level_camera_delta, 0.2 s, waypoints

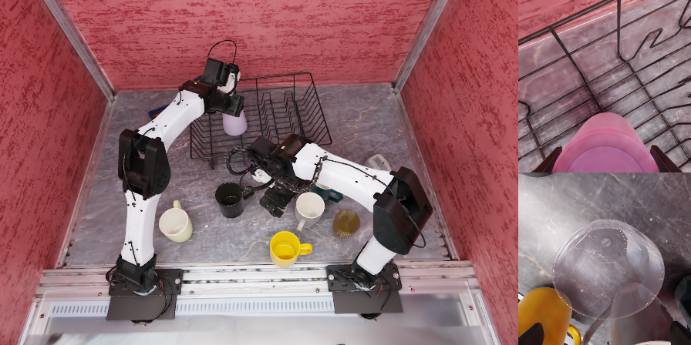R 53 769 351, 0 100 1, 63 -1 78, 94. L -106 749 696, 24 78 57, 92 0 -39, 66. Camera 889, -2 87 50, 100 2 0

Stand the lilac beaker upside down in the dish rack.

R490520510500500500501 L495490490497499501518
